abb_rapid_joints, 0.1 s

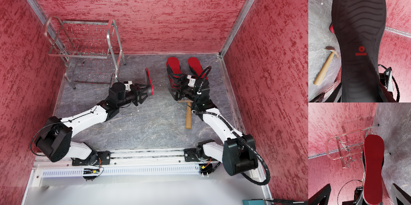R joints 13 66 35 18 -34 95, 335 -136 239, 67 71 -20, -28 0 -96, 94. L joints -39 82 44 22 20 -100, 306 -11 213, 50 -82 -27, 36 -8 93, 49. Camera -148 -24 955, 46 -2 -89, -4 -100 1
T_ROB_R: MoveAbsJ [12.9,66.2,35.2,17.7,-33.7,94.7], vmax, fine, tool0;
T_ROB_R: g_MoveTo 94.5;
T_ROB_L: MoveAbsJ [-39.3,81.7,43.5,22.2,19.6,-99.5], vmax, fine, tool0;
T_ROB_L: g_MoveTo 49.4;

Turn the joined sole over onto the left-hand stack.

T_ROB_R: g_MoveTo 95.0;
T_ROB_L: MoveAbsJ [-39.2,81.0,43.5,28.2,21.8,-100.3], vmax, fine, tool0;
T_ROB_L: g_MoveTo 34.3;
